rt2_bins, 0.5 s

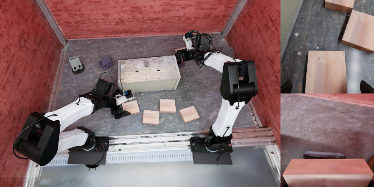R 518 -209 101, 67 28 -69, 35 -94 -5, 86. L 192 121 60, 18 -65 -74, -96 -27 1, 95. Camera -138 35 845, 46 2 -89, 1 -100 -1

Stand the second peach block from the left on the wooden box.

0 128 128 128 128 128 128 133 129 129 128 128 127 128 1
